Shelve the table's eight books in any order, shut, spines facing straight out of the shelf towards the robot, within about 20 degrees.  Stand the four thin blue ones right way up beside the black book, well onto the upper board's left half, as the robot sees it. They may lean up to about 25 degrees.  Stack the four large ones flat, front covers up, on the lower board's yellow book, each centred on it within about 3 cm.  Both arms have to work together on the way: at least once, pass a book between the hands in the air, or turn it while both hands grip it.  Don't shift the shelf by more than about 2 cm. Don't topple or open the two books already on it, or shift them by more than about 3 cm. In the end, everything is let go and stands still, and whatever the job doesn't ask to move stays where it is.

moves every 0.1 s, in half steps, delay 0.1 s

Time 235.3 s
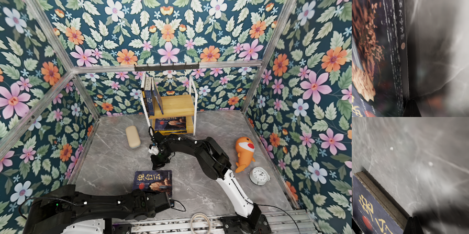C546 R460706342450582472569557544000 L463707304497590543500543410000

R534534484494500483500 L529432548530490487500
R539530494496502483500 L525432547532490487500
R539530490496502483500 L511434548537490492500
R538532482494500481500 L495438544543488497500
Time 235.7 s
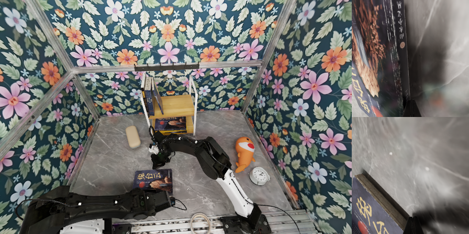C546 R460706344450582473569557544000 L464702306498589546501546411000

R537532476492498481500 L493432543549488497500
R537532472492498481500 L495426544555488498500
R538532470490498481500 L497422544559488497514
R536532468490498481500 L497418542561488495507
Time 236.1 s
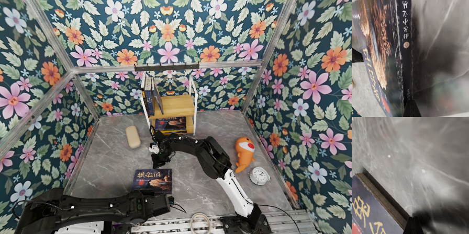C546 R460706345449582474569557544000 L463697308497581559500559419001

R534538451486494480500 L505420541561490493510
R530544435480492480500 L512424538559492491500
R530544435480492480500 L511440531545494491505
R531542437480492480500 L514450534544494489512
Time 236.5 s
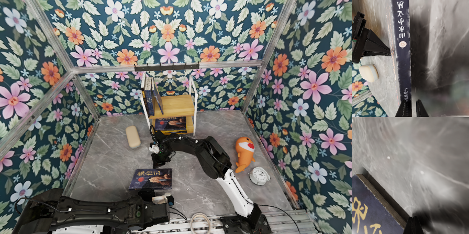C546 R460706345449582474569557544000 L463689311497566575499575434012

R531542437480492480500 L520462535542494487512
R532542447484494480500 L520474535540498488517
R533542459488496481500 L514484532535500494511
R532542463488496481500 L513486526529502495506
